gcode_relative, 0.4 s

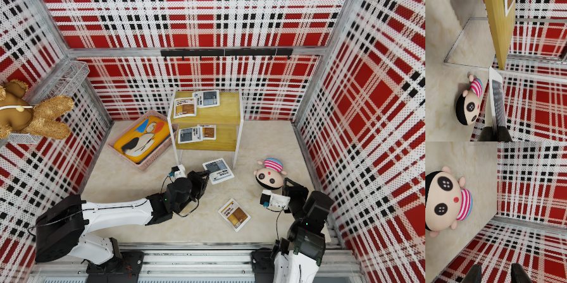R 219 -333 217, 92 2 -38, 38 1 92, 25. L 276 -39 198, 79 -55 -27, 22 -16 96, 3. Camera -117 -64 881, 63 0 -77, 0 -100 -1

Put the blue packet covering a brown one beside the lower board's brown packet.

T1 G91 G1 X0.0 Y0.0 Z0.0 A0.0 B0.0 C0.0 S26.0
T2 G91 G1 X10.0 Y4.1 Z8.1 A0.0 B-0.7 C4.3 S0.0
